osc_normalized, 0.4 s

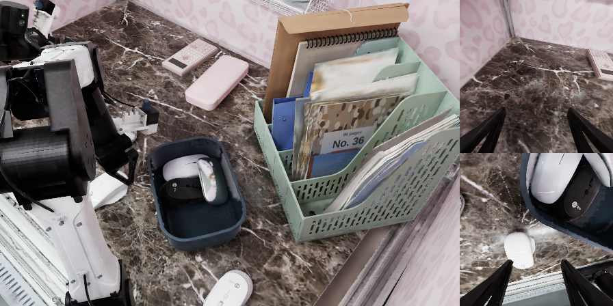R 197 -91 85, 4 -15 -99, -15 -98 14, 70. L 389 354 76, 86 17 -48, 23 -97 7, 89. Camera -39 -567 691, 51 41 -75, 64 -77 1

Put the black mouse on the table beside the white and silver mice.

[0.114, -0.224, 0.076, 0.199, -0.016, -0.218, -0.58, 0.000, 0.000, 0.000, 0.000, 0.000, 0.000, -1.00]
